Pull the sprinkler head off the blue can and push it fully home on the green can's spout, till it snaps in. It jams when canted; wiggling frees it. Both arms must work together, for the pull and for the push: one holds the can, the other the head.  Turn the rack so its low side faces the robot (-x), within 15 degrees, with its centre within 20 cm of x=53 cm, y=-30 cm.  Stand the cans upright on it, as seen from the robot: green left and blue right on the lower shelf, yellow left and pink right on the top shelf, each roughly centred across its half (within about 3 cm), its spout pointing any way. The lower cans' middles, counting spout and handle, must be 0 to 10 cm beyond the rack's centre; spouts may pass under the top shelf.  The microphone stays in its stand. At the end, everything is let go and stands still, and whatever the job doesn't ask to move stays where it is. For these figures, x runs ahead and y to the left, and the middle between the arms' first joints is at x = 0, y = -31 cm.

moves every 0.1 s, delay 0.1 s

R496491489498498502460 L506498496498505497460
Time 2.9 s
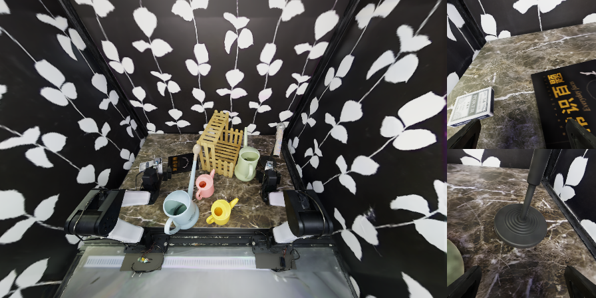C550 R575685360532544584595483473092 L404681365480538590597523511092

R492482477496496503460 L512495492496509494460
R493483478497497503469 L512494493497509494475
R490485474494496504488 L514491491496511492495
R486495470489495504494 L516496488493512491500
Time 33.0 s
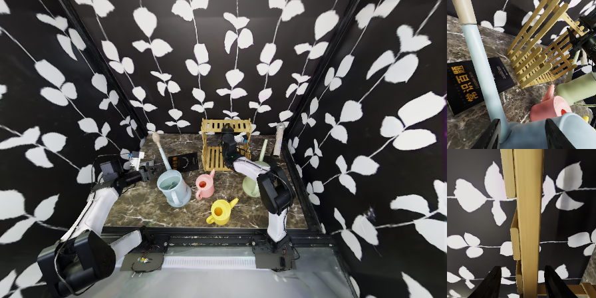C550 R508630401499498600495600502049 L421647344566536566572444459048

R496513471494499488500 L523470488503499506500
R504497468498499489500 L524472486503498506500
R512492468498499489500 L524472485504498506500
R518493472498500489500 L522474486504497506500
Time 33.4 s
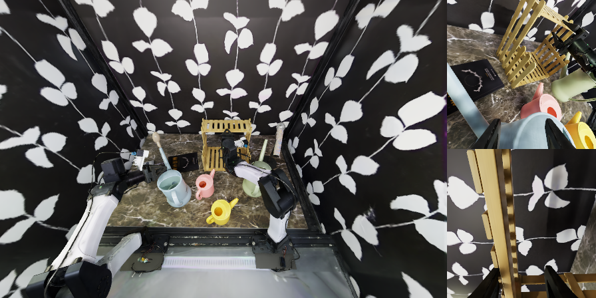C550 R508635395498502600497600498049 L430641339567538564573449455048

R526486478498500490500 L523476484505497506500
R532481483499500490500 L524479483505496507500
R533481488499500490500 L522482484505496506500
R533480491498499490500 L520486485505495506500
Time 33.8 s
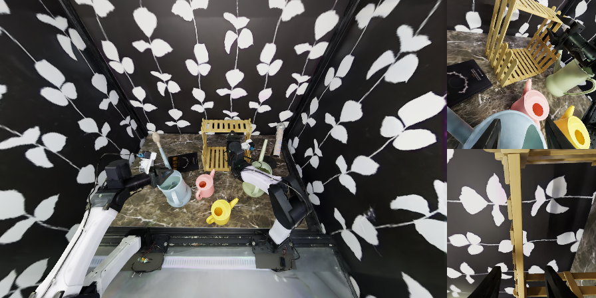C550 R519629388500499600496600501049 L443636331568540562573456448048

R530483494496498490500 L518490486505494505500
R528486495495498490500 L518493487505493505500
R530485496495498490500 L518498485506493505500
R529484496495497491500 L516504486505492505500
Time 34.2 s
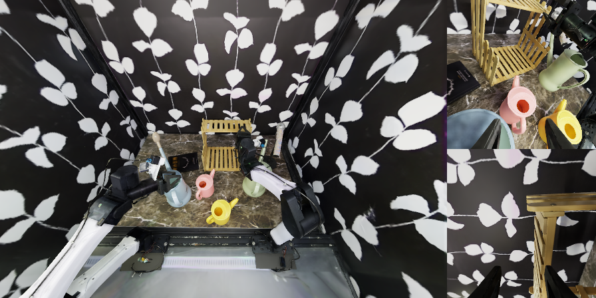C550 R529622389502497600495600503049 L452634324568541561573463443048

R529483497495496492500 L515507487505491504500
R529478497496496493500 L513505488507490503500
R528473498497496494500 L511503489508490503500
R527470497497496494500 L510502489509490502500
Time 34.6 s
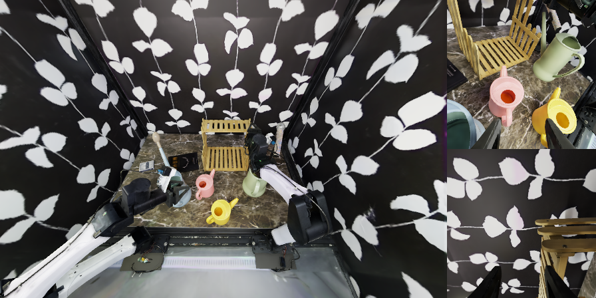C550 R542617390503498600494600503049 L462639313568545558573470438048

R517477496497495494500 L503496498508489499500
R504487494496495493500 L503500497508489499500
R494496493496495493500 L505504493508489499500
R492499494495496492500 L508505488508492498500
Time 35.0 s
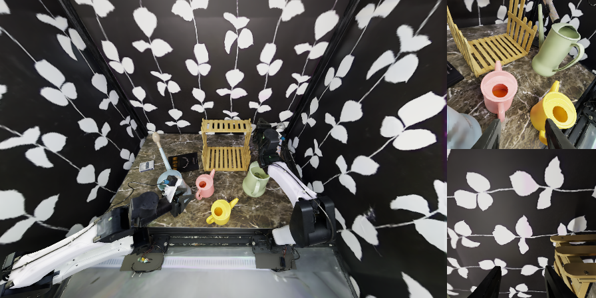C550 R550611390502497600493600503049 L467643305566545560574478436048

R494497494496497492500 L507510488508492498500
R495496494497498492500 L504514492508490498500
R496495494498498493500 L504515492508490497500
R497495495499499494500 L505517490507491497500
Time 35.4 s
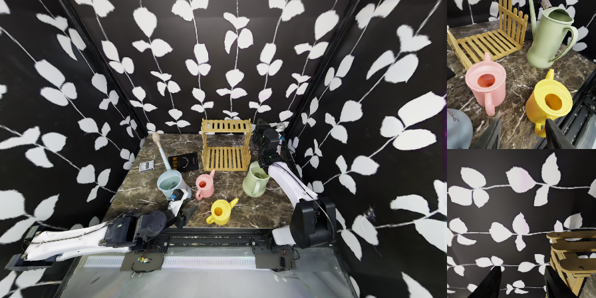C550 R549612390500499600495600501049 L471650298566545561572485433048

R497498498499499496500 L505518491507491496500
R497502500498500497500 L505519490507492495500
R499504501 L506521488507493495500
R500503501 L507520487507493495500
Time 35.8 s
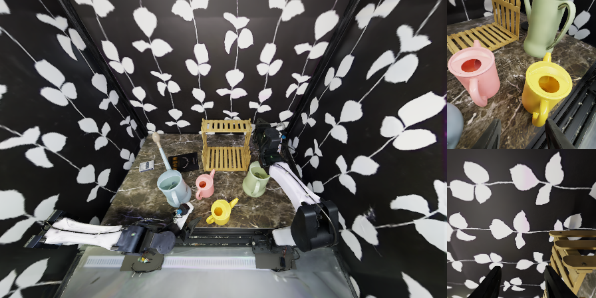C550 R548610389499500600500600500049 L474663289564545562572494431048

R501502501 L507516487506493494500
L505507493504492492500
L503504497503492491500
L503501499503492491500
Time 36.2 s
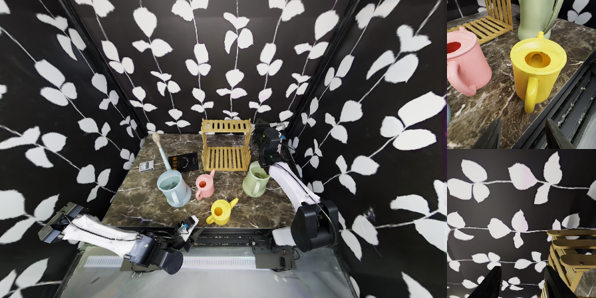C550 R548611389499500600500600500049 L476672283563545563571500429048

L503504498503494493500
L502504497503495494500
L501501499503495494500
L501500501503495494500
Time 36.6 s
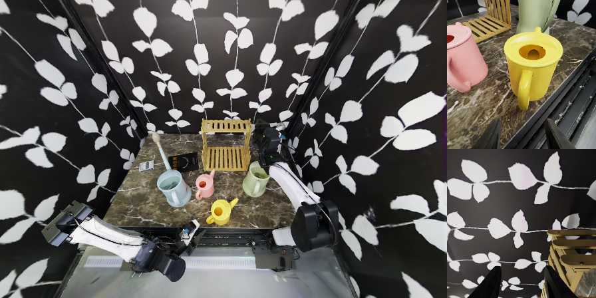C550 R548611389499500600500600500049 L478675281563543565571501430048

L500500502503495495500
L499500502503495495500
L500499501503495495500
L499499502503495495500
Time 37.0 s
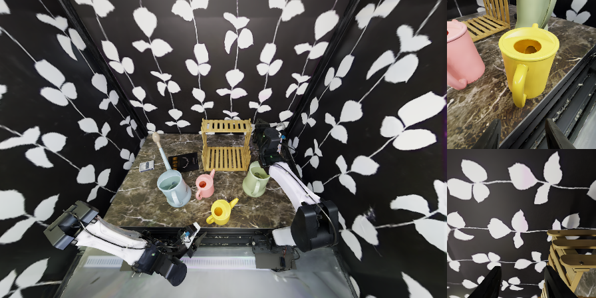C550 R548611389499500600500600500049 L479678279563542565571501430048

L499497504502495496500
L498495505502495495500
L498494506502495495500
L498494506503496496500
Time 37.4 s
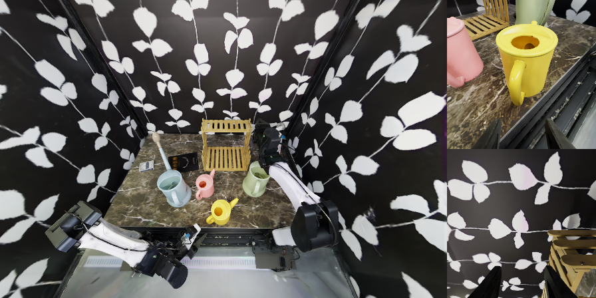C550 R548610389499500600500600500049 L479679278563542565572501430048

L497494506503496496500
L497494506503496497500
L497495505502496497500
L498496503502498498500
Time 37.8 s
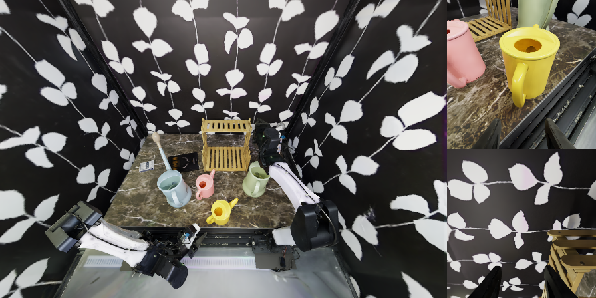C550 R548610389499500600499600500049 L479678279563540567573500432048

L499498502
hold
hold
hold
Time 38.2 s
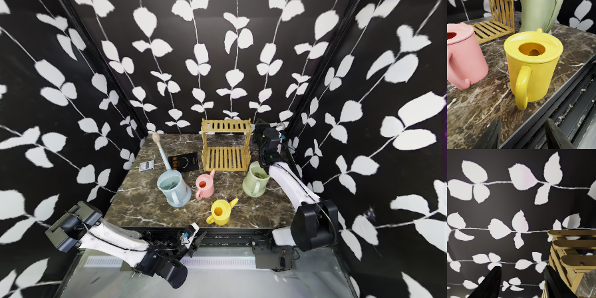C550 R548610389499500600499600500049 L478677280562538569574500433048

hold
L507504508
L512507514
L516509517500500501500
L515507509
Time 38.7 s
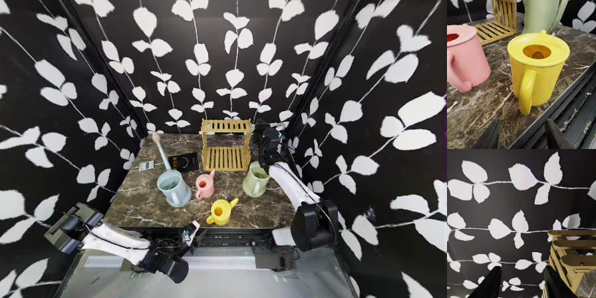C550 R548610389499500600499600500049 L479678283560537571576501435048

L517504504498504500500
L516504504498504499500
L515506505498504500500
L513507504498504500500
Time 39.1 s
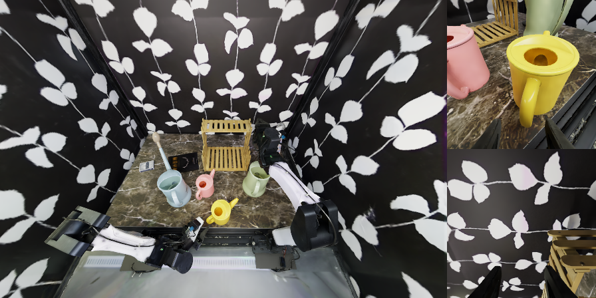C550 R548610389499500600499600500049 L482680287560536572576502436048

L512505503498504500500
L512505502498504500500
L512505503498504500500
L511505503498503500500
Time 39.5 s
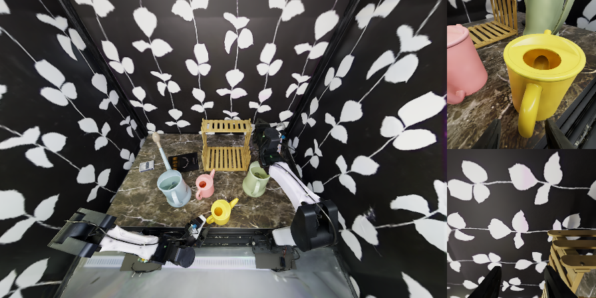C550 R548610389499500600499600500049 L484681289560537571576502435048

L509504501497503500500
L508503498497503500500
L507502497498503499500
L506502498498503499500
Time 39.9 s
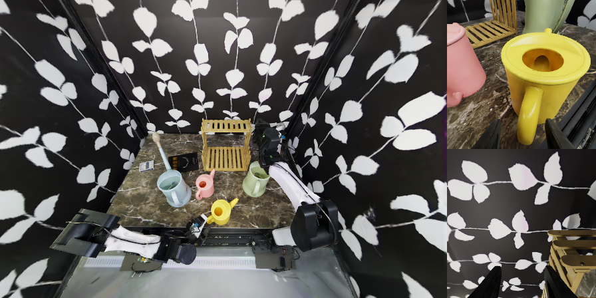C550 R548610389499500600499600500049 L485682290560537571576502435048

L506502498498503500500
L505502498498503500500
L504502498
L503502499
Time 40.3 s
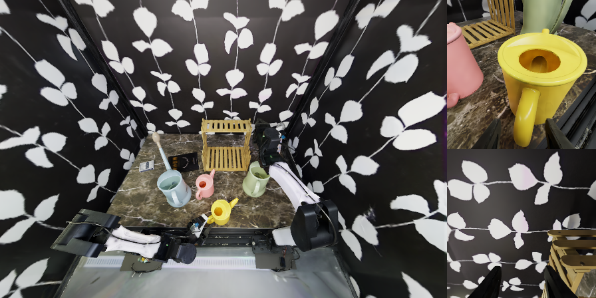C550 R548610389499500600499600500049 L486682289562538569575501433048

L502501500
hold
hold
hold
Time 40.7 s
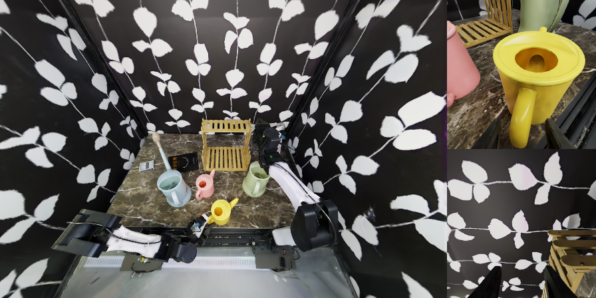C550 R548610389499500600499600500049 L487682289562538568574500433048

hold
L499500500500499500460
L499500500500499500460
L500488503500499500473
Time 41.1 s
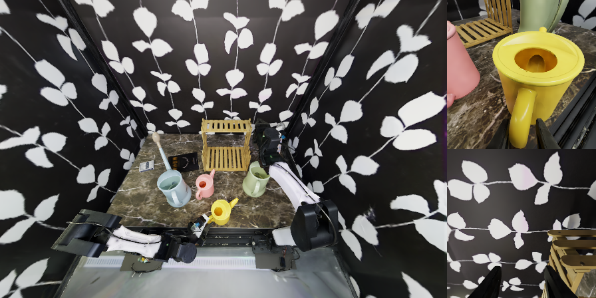C550 R548610389499500600499600500049 L487682289562538568574500432015

L501476505500499500486
L505462516500497500486
L510451525500495499486
L513446534501494500490
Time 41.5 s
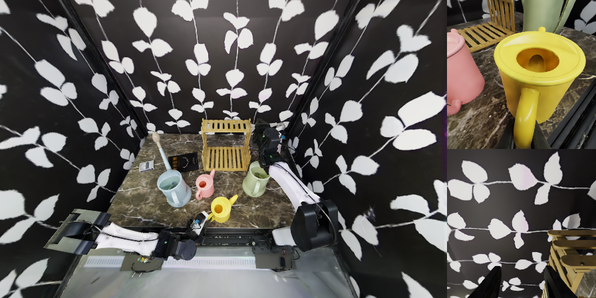C550 R548610389499500600499600500049 L487676292561538570576499435015

L512447537501495502490
L510448538500495503490
L509447539500496503490
L506447540500496503490
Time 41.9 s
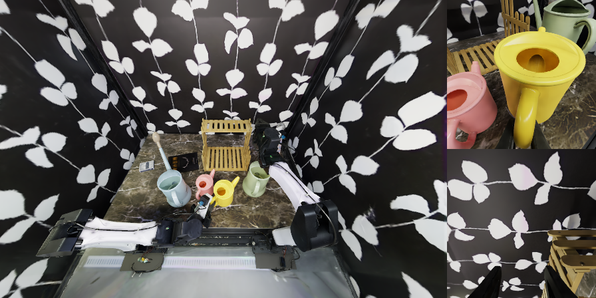C550 R548610389499500600499600500049 L492657308553537577583498444015

L503448541500495503490
L500450542500495503490
L499452542499495503490
L497453543499495503490
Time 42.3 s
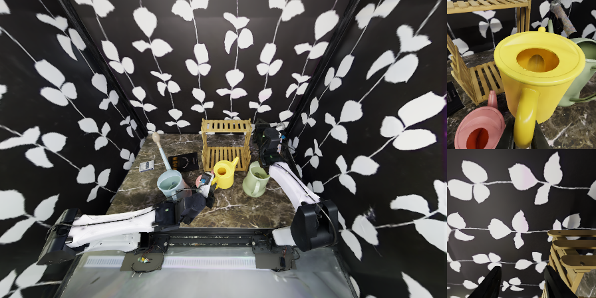C550 R548610389499500600499600500049 L492642322546536581587498451015

L496452543499494503490
L495452544499494502490
L495453545499494502490
L493455547499493502490
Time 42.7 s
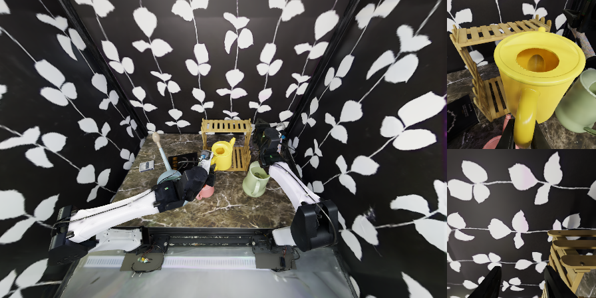C550 R548610389499500600499600500049 L490626338537537585592499460015

L493456548500493502490
L492459549500493501490
L491460550500493501490
L491468545500494501490
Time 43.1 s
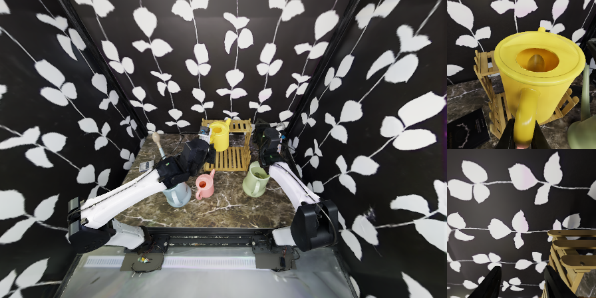C550 R548610389499500600499600500049 L488613357528537589596499471015

L493475541500494501490
L494482535499495501490
L495488536499495501490
L494493536499495501490
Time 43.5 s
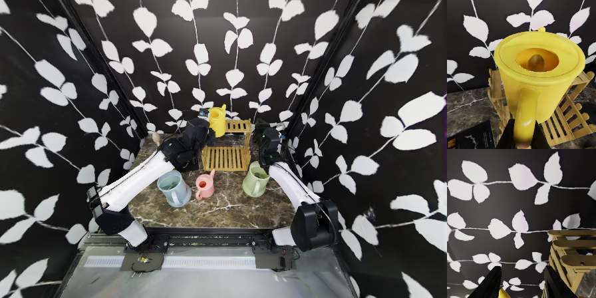C550 R548610389499500600499600500049 L485605372519537591598500479015

L493495533499496500490
L495496524500497500490
L497496518
L499496514501499499490
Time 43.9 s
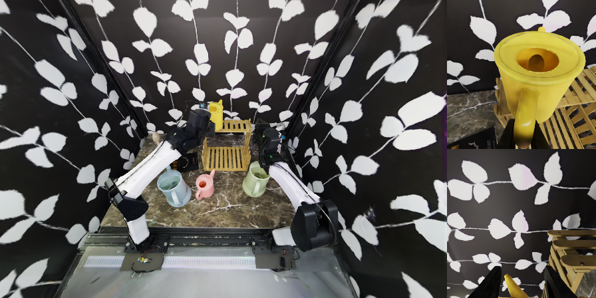C550 R548610389499500600499600500049 L483606383513539591599501485015

L500495514501499499490
L500494513501498498490
L499495511
L499495509
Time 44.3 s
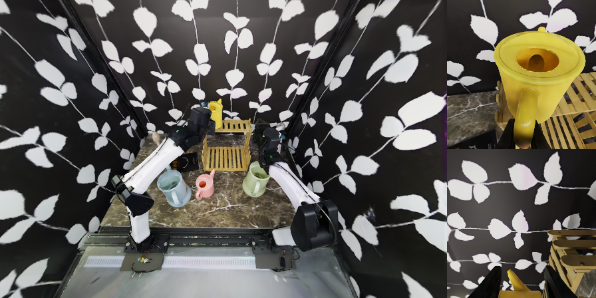C550 R548610389499500600499600500049 L483607387511540591599501487015

L498495509502499498490
L499494509502499498490
L501493509502499498490
L502492507502499498490
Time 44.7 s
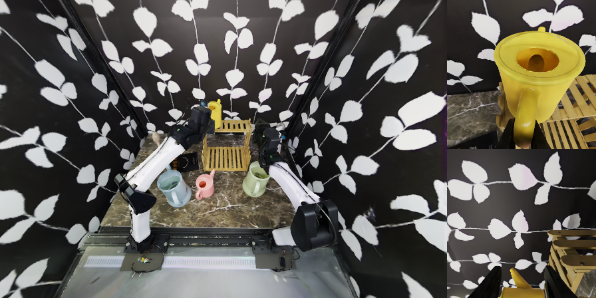C550 R548610389499500600499600500049 L482609390510540591599502489015

L501492504
L500492501
L499492501
L500491501502500498490
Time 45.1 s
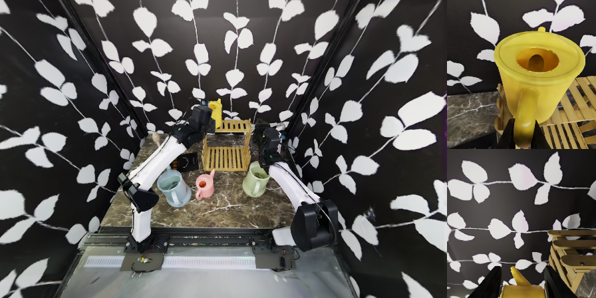C550 R548610389499500600499600500049 L482609391509541591599502489015

L500491501502500498490
L500492501502500498490
L500495501
hold
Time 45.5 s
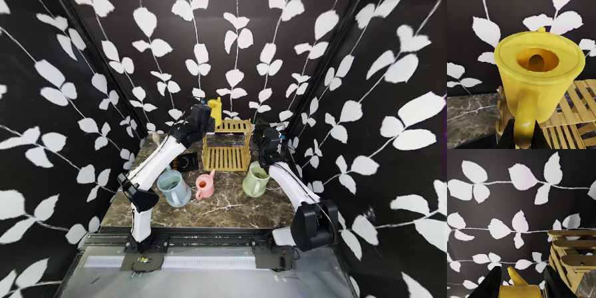C550 R548610389499500600499600500049 L482607391510539591599501489015

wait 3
L501504500
L501508500501501499490
L501511500502502499490
L499507498
L497494494503502498490
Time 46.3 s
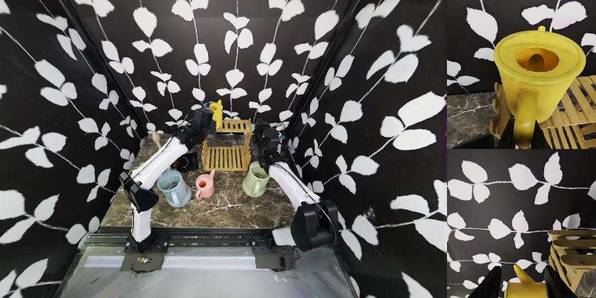C550 R548610389499500600499600500049 L483613393510540591599501489016

L497496493
L497499493
L497501493
L497501493
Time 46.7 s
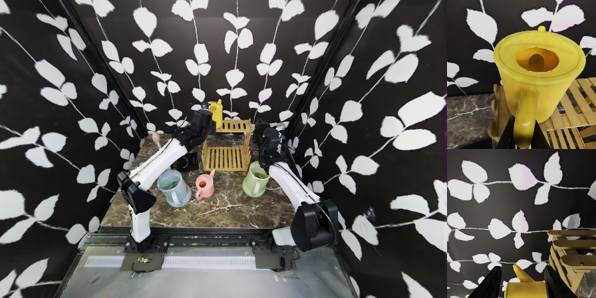C550 R548610389499500600499600500049 L483613393511537592599499488016

L497500493
L497500493
L496500492
L496500492
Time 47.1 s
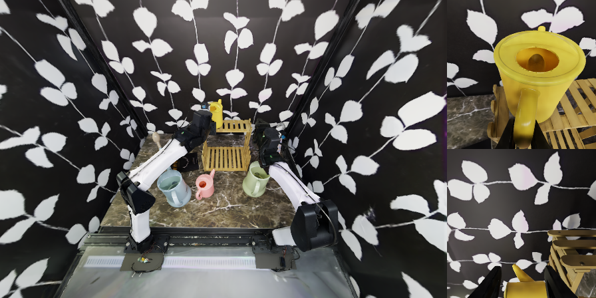C550 R548610389499500600499600500049 L483613393511536592599499488016

L496500492
L497500493
L497500495
L498500497
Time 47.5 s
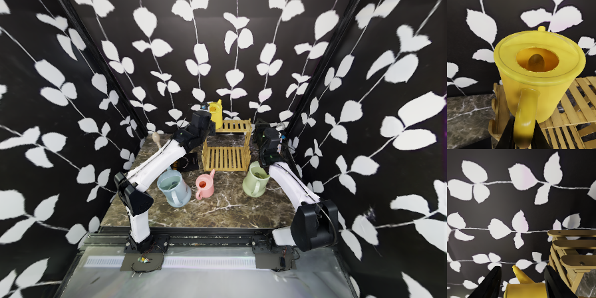C550 R548610389499500600499600500049 L483613392512537592599499487016

L498501497
L499501498
hold
hold
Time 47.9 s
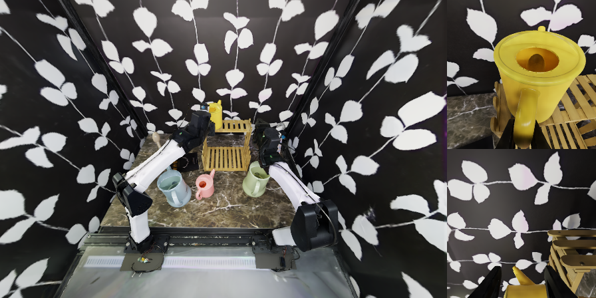C550 R548610389499500600499600500049 L482613391512538592599500487015

hold
R491506489500498495481 L500500501500500500536
R482512479500497490481 L500500501500500500536
R482510478500497490490 L500500501500500500527
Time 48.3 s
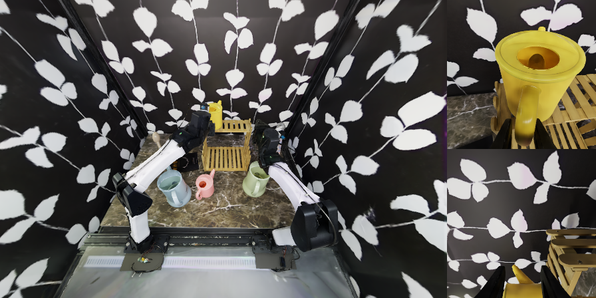C550 R547613388498502600501600498036 L482613391512538592599500487036

R483501473503498488500 L499495492
R485494471506498486500 L498492483
R481499466505498484500 L497488475501500498500
R479502466504498483500 L488489472501501495500
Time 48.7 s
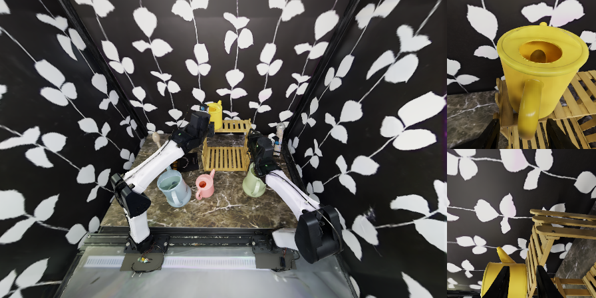C550 R538620380492505600514599496031 L481614389512539591599501487050

R479504467504498483500 L483494472501502492500
R482505468504499483500 L479499476500503491500
R484506470504499484500 L476501484500504488500
R485505471504499484500 L471504491500504486500
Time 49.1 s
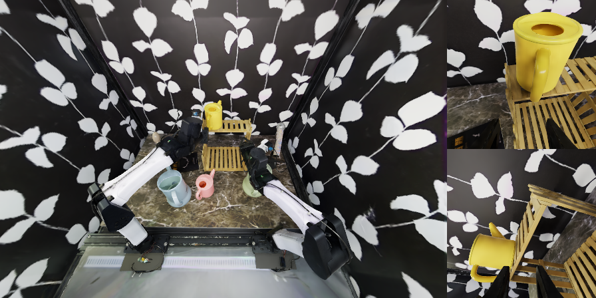C550 R527626368485507599533594498031 L473614378516541590599498484050

R486505472504499485500 L468507492500505485500
R486506473504500485500 L469506493500506484500
R487507474503500485500 L472504494500508484500
R488508475503500486500 L472502496501508484500
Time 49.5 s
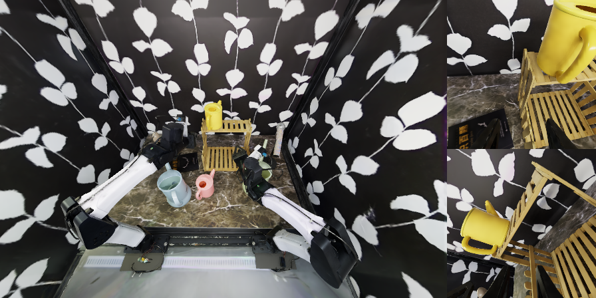C550 R521630360482509598546589501031 L460620375520544588598488483050

R495503483503501490500 L485499498501508487500
R495505483503501490500 L485501498501508488500
R493507481503500489500 L483503497501509487500
R488512476503499487500 L473508496500508487500
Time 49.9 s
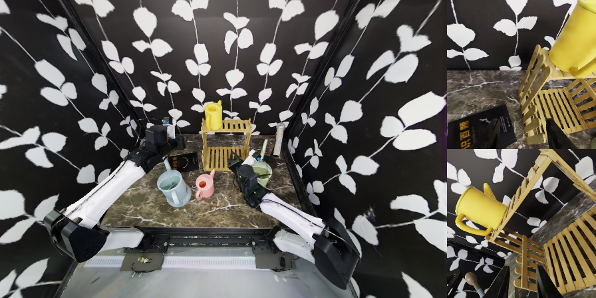C550 R515634354479511597557582503031 L449622373528543586595478480050

R493507482503500490500 L481502497500507489500
R493507483503501490500 L484499497501509489500
R491509481503501489500 L483501497501510488500
R486515476502499487500 L473508495500509488500
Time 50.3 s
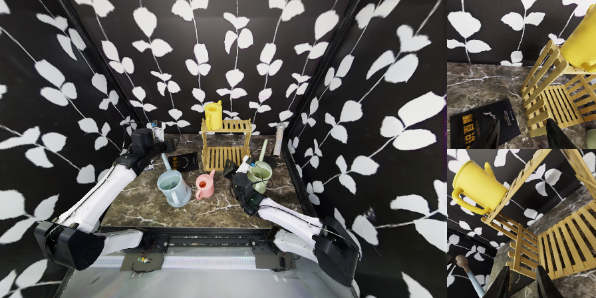C550 R509640346476513596567574507031 L437627371535543583592467478050

R492513483502500489500 L481505497500508491500
R493513484501501488500 L485504496501510491500
R490514482501501487500 L483503495502511490500
R484517476501499485500 L472509494500511490500
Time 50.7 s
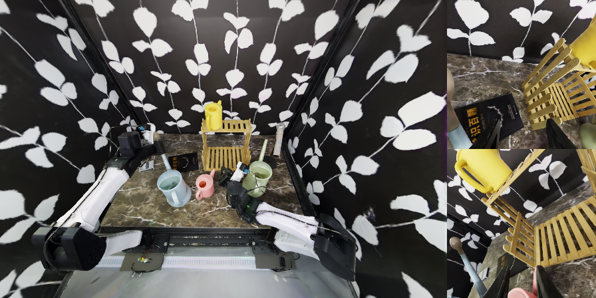C550 R503644339473515595575565511031 L427631370541542581588457477050

R491516483500500488500 L481506496501509492500
R493518483500501486500 L485505496501511492500
R491520481500501485500 L483512497499511491500
R485525475500499482500 L475517497497511491500
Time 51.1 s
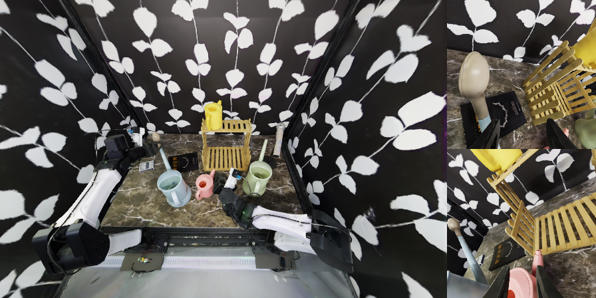C550 R497649333471518594581557514031 L417631368546539580584452475050

R485529476500499481500 L468522498496510490500
R486528478500499482500 L471521496496512489500
R486527479500500483500 L471516496497512489500
R492516487501501488500 L483505498500511492500
